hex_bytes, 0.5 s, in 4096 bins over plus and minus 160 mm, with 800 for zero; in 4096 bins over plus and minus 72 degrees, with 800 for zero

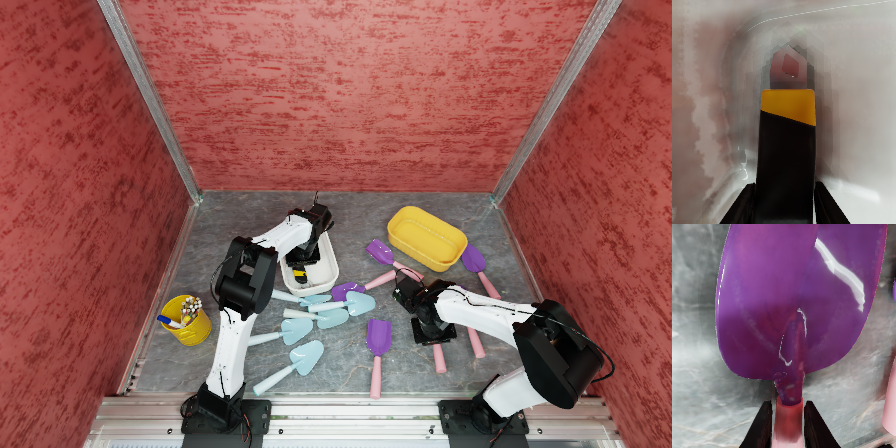R 284 862 309, 31 95 4, 95 -32 4, 18. L -105 863 542, -24 96 15, 95 20 23, 37. Camera 887, 1 78 63, 100 -2 0

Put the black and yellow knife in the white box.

7F67F080480B7F7800FFF8008188077F9800806FFF
